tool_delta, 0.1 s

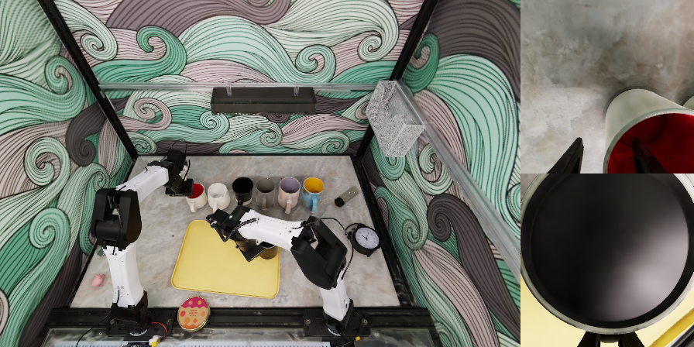R -25 825 342, 18 98 11, 55 -1 -83, 15. L -317 833 596, 0 96 29, 100 -1 0, 47. Camera 898, 0 76 65, 100 0 0

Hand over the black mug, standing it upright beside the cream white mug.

R504506491497501499485 L504499474500499500501
